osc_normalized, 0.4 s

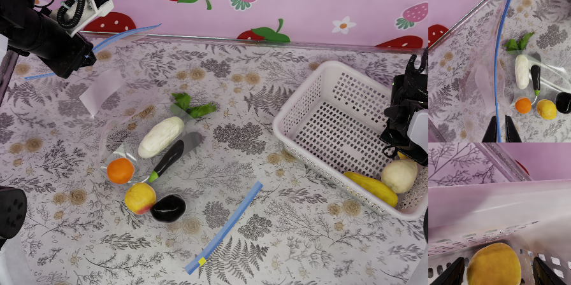R 425 -449 49, 20 -54 -82, -71 -66 26, 69. L 420 229 311, 40 -29 -87, -66 -75 -5, 8. Camera -17 4 839, 48 0 -88, 5 -100 2

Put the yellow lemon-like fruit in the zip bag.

[-0.002, 0.002, 0.002, 0.000, -0.006, 0.005, -0.47, 0.000, 0.000, 0.000, 0.000, 0.000, 0.000, 1.00]
